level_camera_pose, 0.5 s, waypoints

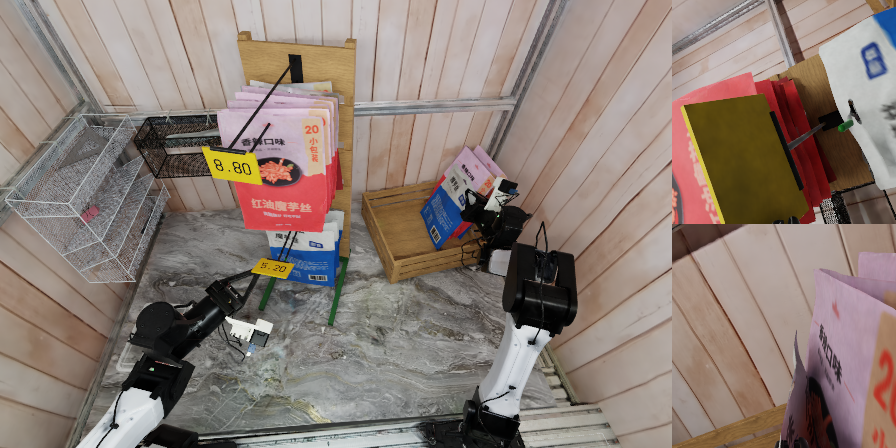R 378 650 685, -18 -4 98, 90 40 18, 4. L -172 558 356, 67 -8 74, -28 89 35, 2. Camera 858, -1 75 66, 100 1 0
R594663421482496598590540518004 L457639339567492574472589535002

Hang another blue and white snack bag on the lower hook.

R594649421482497598590540518000
